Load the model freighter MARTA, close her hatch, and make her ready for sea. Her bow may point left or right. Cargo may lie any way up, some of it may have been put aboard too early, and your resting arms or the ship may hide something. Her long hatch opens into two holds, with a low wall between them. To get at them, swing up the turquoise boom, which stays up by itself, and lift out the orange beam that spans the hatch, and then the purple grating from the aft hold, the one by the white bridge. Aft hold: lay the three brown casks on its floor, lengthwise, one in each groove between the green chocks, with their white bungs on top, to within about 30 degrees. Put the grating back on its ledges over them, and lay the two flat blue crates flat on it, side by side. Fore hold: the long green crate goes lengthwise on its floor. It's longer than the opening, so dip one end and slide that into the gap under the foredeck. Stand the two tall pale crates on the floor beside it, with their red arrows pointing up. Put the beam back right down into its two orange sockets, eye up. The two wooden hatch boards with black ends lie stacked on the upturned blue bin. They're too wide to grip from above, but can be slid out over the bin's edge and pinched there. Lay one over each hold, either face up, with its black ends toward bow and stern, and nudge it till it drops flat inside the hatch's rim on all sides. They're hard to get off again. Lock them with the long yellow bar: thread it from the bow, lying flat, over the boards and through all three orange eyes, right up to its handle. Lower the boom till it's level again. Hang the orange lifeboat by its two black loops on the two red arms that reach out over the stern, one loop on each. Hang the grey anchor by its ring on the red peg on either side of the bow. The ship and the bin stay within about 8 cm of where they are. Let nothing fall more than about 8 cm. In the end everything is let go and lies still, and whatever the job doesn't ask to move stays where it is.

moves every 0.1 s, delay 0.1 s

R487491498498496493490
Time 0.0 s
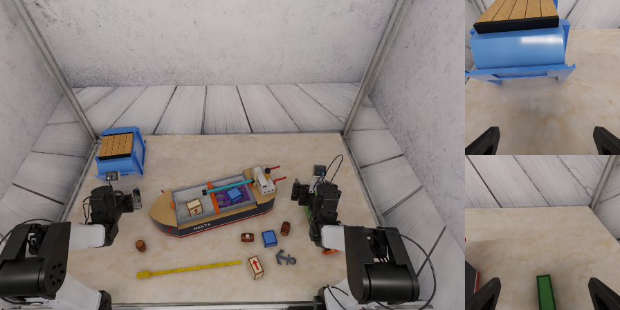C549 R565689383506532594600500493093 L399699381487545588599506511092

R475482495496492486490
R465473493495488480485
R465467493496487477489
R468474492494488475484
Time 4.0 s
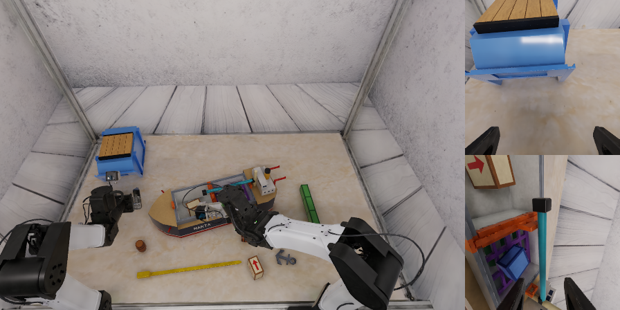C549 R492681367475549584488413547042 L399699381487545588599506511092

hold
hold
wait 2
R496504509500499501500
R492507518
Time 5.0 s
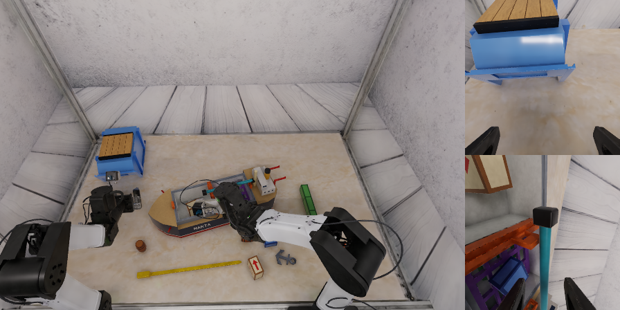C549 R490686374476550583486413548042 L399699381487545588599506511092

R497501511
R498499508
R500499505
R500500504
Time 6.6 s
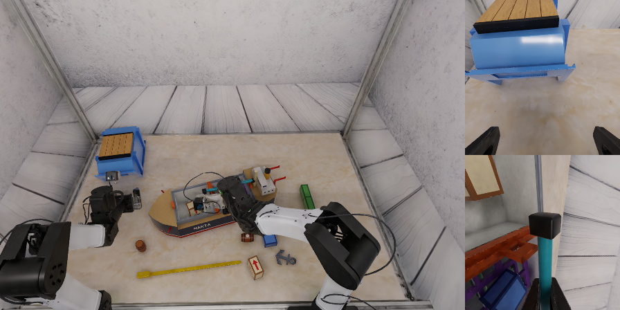C549 R488685376466551579495415553011 L399699381487545588599506511092

R507467502494502532500
R509468502494502532500
R511468503494502533500
R513469503494503532500
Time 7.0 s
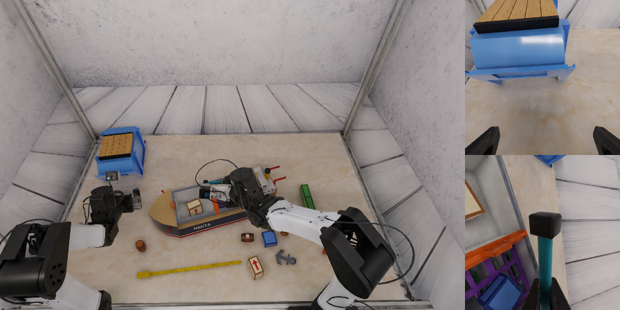C549 R490678377452547574517422560011 L399699381487545588599506511092

R514471504493503532500
R516472504493503532500
R518474504493503532500
R519475504493503532500
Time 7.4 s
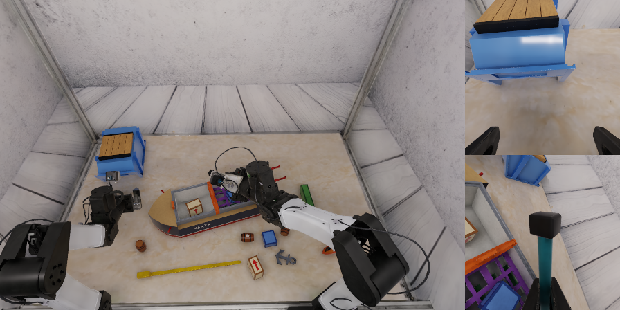C549 R493671378439538570537436567011 L399699381487545588599506511092

R520477505493503531500
R521478505493503531500
R522480505492503531500
R523481505492503531500
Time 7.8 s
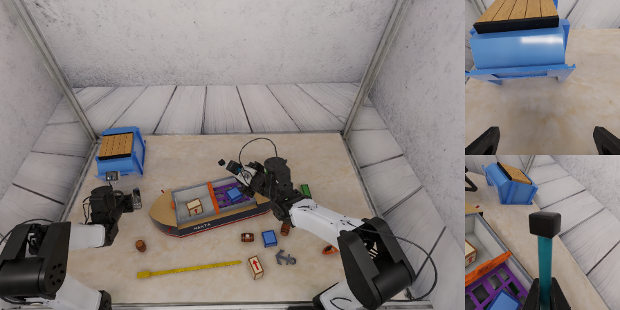C549 R498666380430525567553455572011 L399699381487545588599506511092

R524484505492503530500
R522487505493503527500
R515491502494502522500
R513494502495502518500
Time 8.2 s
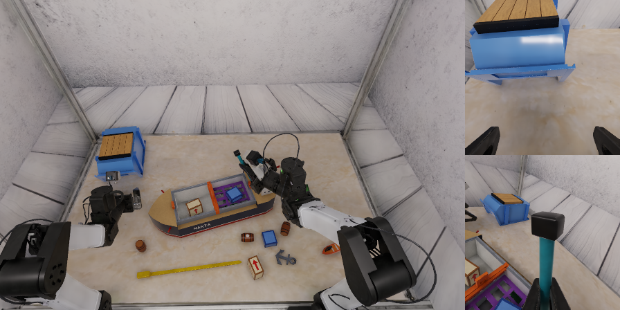C549 R505662382427513567563476574011 L399699381487545588599506511092

R511496501496502515500
R511498501496502514500
R510499501496502513500
R508500500497502510500
